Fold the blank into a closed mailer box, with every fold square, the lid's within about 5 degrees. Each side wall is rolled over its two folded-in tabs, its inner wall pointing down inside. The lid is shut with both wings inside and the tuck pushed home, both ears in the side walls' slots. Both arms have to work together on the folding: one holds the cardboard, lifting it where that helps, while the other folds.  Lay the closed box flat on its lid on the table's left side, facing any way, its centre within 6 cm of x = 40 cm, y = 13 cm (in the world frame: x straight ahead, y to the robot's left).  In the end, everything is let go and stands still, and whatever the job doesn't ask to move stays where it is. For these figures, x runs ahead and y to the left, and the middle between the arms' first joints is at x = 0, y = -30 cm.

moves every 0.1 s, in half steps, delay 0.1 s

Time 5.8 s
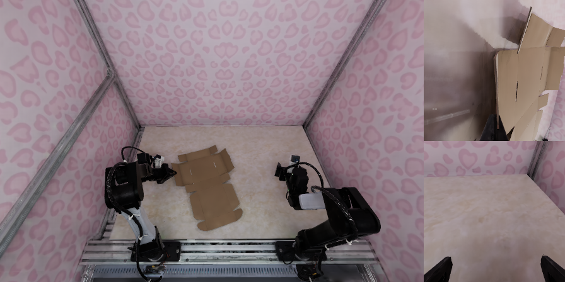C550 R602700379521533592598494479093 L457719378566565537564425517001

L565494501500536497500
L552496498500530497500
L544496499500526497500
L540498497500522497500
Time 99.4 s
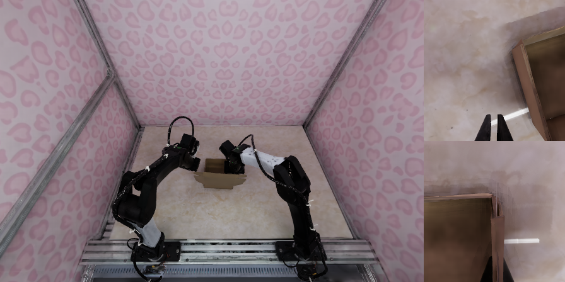C550 R530718378499598518600503493006 L476702377522589540591497458005

L486494501557578465500
L496500483555576455500
L506500468553576448500
L510496464555576444500
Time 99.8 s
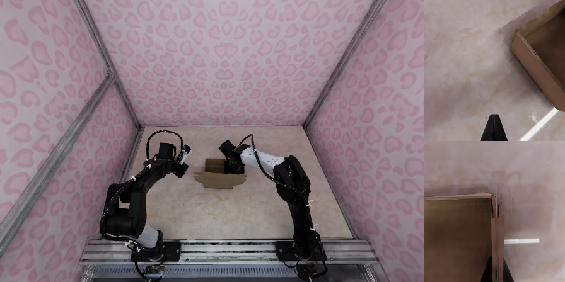C550 R530718378499598518600503493006 L469704374545576547576495436000

L512488460557576441500
L511490454558576440500
L525502420547570443500
L541508387539562444500
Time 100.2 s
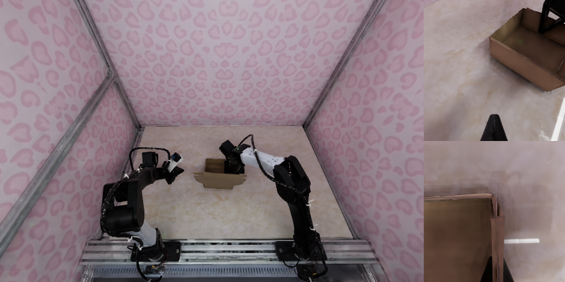C550 R530718378499598518600503493006 L465705369577548542550497413000

L556508355529556446500
L556508342522550445500
L541502384514532457500
L528494426508518467500
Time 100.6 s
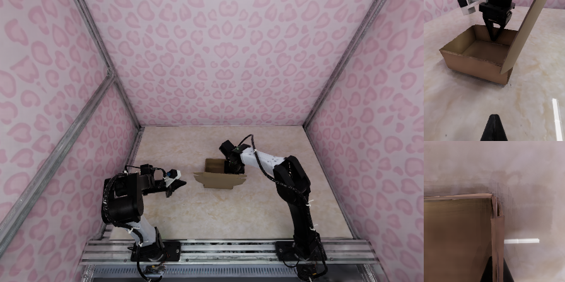C550 R530718378499598518600503493006 L471708350593529525526501403000

L517484462506506476500
L511486478502502480500
L509492481496500483500
L507494483493500483500
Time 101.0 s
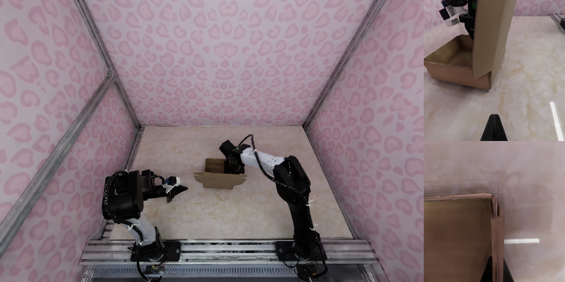C550 R530718378499598518600503493006 L472707347594524523522506403000

L506496484492500485500
L504498490491498489500
L502498494494498495500
hold
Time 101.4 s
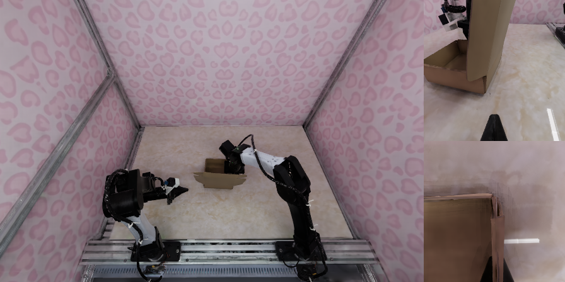C550 R530718378499598518600503493006 L473706345596518522522501403000

hold
L499500504
L499500504
L499500504
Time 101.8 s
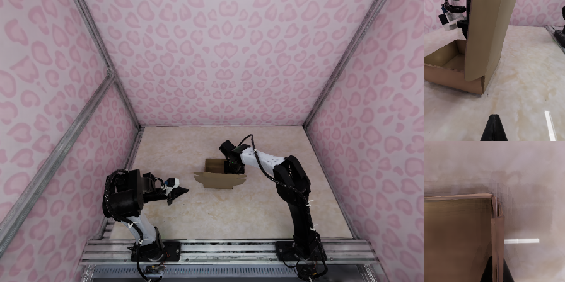C550 R530718378499598518600503493006 L473706345596518522523499403000

hold
hold
hold
hold
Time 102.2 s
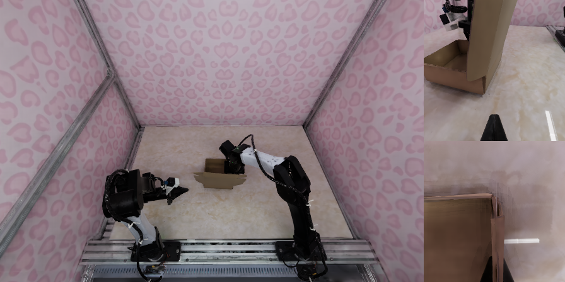C550 R530718378499598518600503493006 L473706345596518523523500403000

hold
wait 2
L526494510502502501500
L552484522504502501500
L572476534507500504500
